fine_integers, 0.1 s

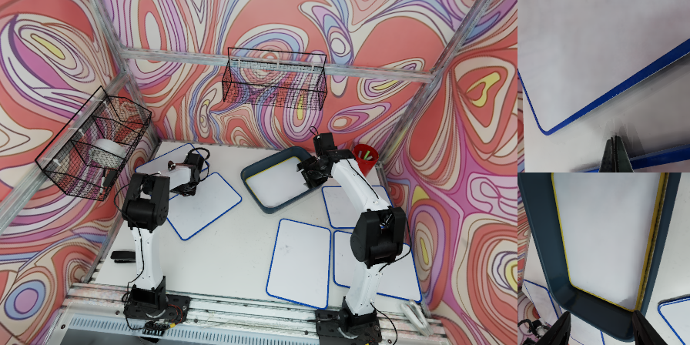R 457 -151 164, 37 30 -88, -70 -53 -48, 54. L 443 368 14, 22 55 -80, 16 -83 -53, 0. Camera -116 -9 881, 63 3 -78, 8 -100 3
45710,-15082,16400,-23912,11893,-2800,5409,44280,36779,1367,-25354,-1260,-3420,0

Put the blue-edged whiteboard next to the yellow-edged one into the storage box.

45723,-15078,16426,-23913,11878,-2811,5484,44818,34181,1165,-26003,-1017,-3407,0
